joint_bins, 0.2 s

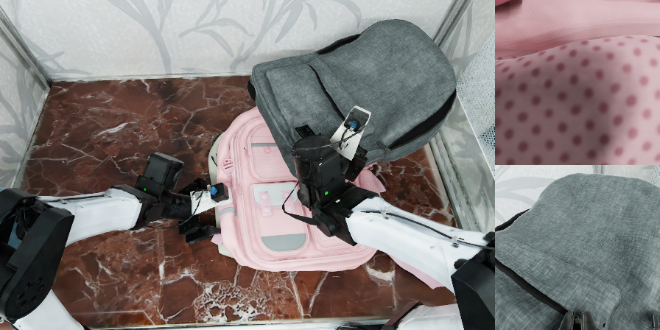R joints 33 86 43 21 64 24, 380 -242 209, 81 -55 -19, -57 -82 -5, 8. L joints -26 106 47 -2 36 47, 287 50 24, 9 -70 -71, -99 -12 -1, 88. Camera -7 -26 789, 48 0 -87, -4 -100 -2

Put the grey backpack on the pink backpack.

128 128 128 128 128 128 0 119 140 144 130 123 118 242
